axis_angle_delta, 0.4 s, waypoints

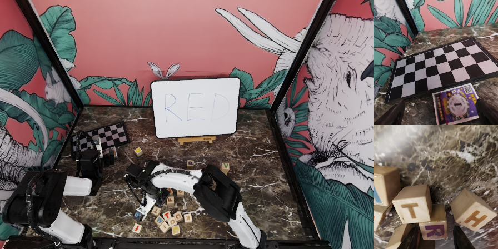R 179 63 34, 1 0 -100, 52 85 0, 42. L 380 351 85, 87 31 -40, 23 -95 -23, 93. Camera -120 -50 893, 64 -1 -77, 1 -100 2

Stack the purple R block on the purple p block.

right position: -0.1 -0.1 -0.4; rotation: -0.55 0.58 -0.61 0.8; gripper: 3.8
left gripper: 9.3
